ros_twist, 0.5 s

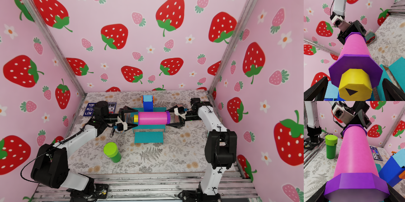R 352 -114 248, -7 99 -15, 96 10 25, 80. L 329 72 263, 14 -98 -12, -53 2 -85, 87. Camera -77 -64 900, 64 6 -76, 7 -100 -2

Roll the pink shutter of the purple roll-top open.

right_twist: {linear: {x: 0.000, y: 0.000, z: 0.001}, angular: {x: 0.00, y: 0.00, z: 0.00}}
right_gripper: {position: 0.038}
left_twist: {linear: {x: 0.001, y: 0.000, z: -0.001}, angular: {x: 0.00, y: 0.00, z: 0.00}}
left_gripper: {position: 0.003}
